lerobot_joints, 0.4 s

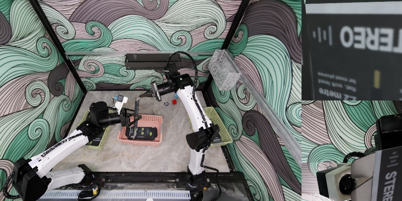R joints 21 109 130 -75 -69 82, 308 -18 405, -14 95 -29, -65 -31 -69, 1. L joints -33 68 53 3 38 -31, 250 11 322, 29 -94 -15, -73 -32 60, 93. Camera -133 -66 883, 65 1 -76, 0 -100 -1
{"right_j1.pos": 20.9, "right_j2.pos": 109.5, "right_j3.pos": 130.2, "right_j4.pos": -75.5, "right_j5.pos": -68.9, "right_j6.pos": 81.6, "right_grip.pos": 1, "left_j1.pos": -33.0, "left_j2.pos": 67.5, "left_j3.pos": 52.9, "left_j4.pos": 3.5, "left_j5.pos": 38.5, "left_j6.pos": -30.9, "left_grip.pos": 99}

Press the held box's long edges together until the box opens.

{"right_j1.pos": 20.9, "right_j2.pos": 109.5, "right_j3.pos": 130.2, "right_j4.pos": -75.5, "right_j5.pos": -68.8, "right_j6.pos": 81.6, "right_grip.pos": 0, "left_j1.pos": -30.5, "left_j2.pos": 73.0, "left_j3.pos": 47.8, "left_j4.pos": 23.4, "left_j5.pos": 51.1, "left_j6.pos": -39.9, "left_grip.pos": 100}
